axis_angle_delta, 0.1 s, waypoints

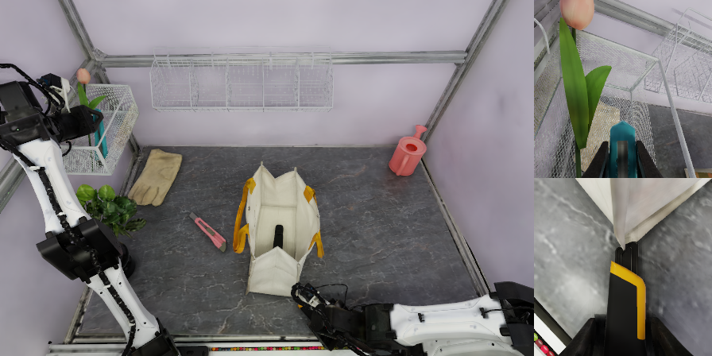R 94 -78 14, 36 36 -86, 70 -72 0, 50. L 504 501 366, 86 -18 -47, -2 -95 33, 24. Camera -115 59 866, 63 -1 -77, -1 -100 0

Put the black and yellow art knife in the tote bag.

right position: 0.0 -0.3 0.0; rotation: -0.94 0.34 0.00 1.7; gripper: 0.0
left position: 0.0 0.0 0.2; rotation: 0.40 -0.77 0.50 1.1; gripper: 0.0
